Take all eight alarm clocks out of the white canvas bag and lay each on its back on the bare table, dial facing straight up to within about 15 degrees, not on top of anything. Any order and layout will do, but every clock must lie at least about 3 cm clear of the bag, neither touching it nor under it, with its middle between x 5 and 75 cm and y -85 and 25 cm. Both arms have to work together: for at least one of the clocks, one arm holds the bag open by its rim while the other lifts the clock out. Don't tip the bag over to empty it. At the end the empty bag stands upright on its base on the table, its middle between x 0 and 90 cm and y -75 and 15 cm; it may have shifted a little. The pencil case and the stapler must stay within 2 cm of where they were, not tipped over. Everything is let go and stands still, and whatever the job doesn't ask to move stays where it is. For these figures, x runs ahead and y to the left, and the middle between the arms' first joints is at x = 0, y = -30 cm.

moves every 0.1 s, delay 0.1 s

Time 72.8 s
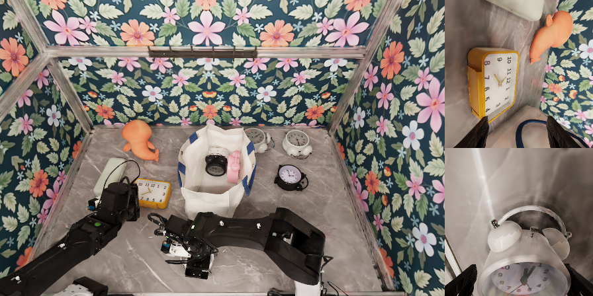C550 R483721311494600501508499600091 L426699357497559580500419559060

R507505496499498495500
R506504496499499496500
R505501497499499497500
R504500498
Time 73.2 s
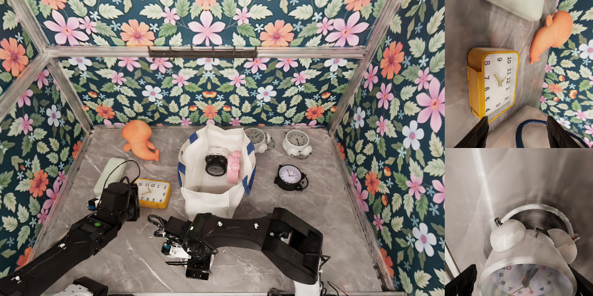C550 R484722310496600501507499600091 L426699357497559580500419559060

R503500499
hold
hold
hold
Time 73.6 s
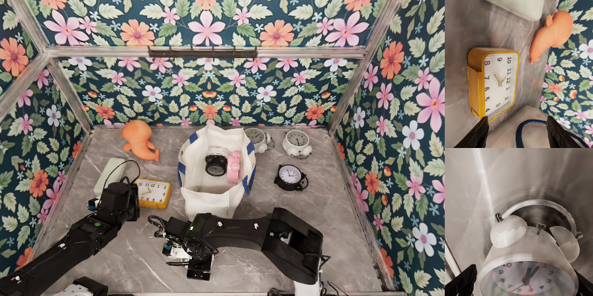C550 R485722310498600500507500600091 L426699357497559580500419559060

R499492500
R499484500
R499475500
R499467500
